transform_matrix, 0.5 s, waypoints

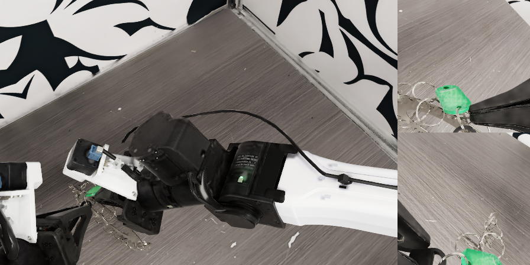R 384 -18 217, 56 59 -58, 72 -69 -1, 2. L 377 25 228, 39 -74 -55, -65 -64 41, 17. Camera 136 -4 753, 41 -30 -86, -59 -81 0
right matrix: 0.412 0.719 0.560 0.384 0.411 -0.695 0.590 -0.018 0.813 -0.013 -0.582 0.217; gripper: 0.002
left matrix: 0.652 -0.651 0.388 0.377 -0.200 -0.642 -0.740 0.025 0.731 0.405 -0.549 0.228; gripper: 0.017

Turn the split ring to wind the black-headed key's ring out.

right matrix: 0.407 0.716 0.567 0.386 0.406 -0.698 0.590 -0.018 0.818 -0.010 -0.575 0.218; gripper: 0.000
left matrix: 0.672 -0.640 0.372 0.371 -0.209 -0.647 -0.734 0.024 0.710 0.415 -0.569 0.223; gripper: 0.001
